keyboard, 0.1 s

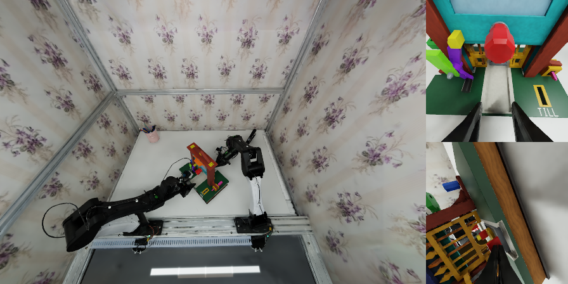R 15 804 472, -74 55 -38, 60 80 -1, 0. L -130 786 348, 63 50 59, 68 0 -73, 41. Camera 883, 0 76 65, 100 0 0

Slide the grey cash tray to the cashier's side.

R> a4 s4
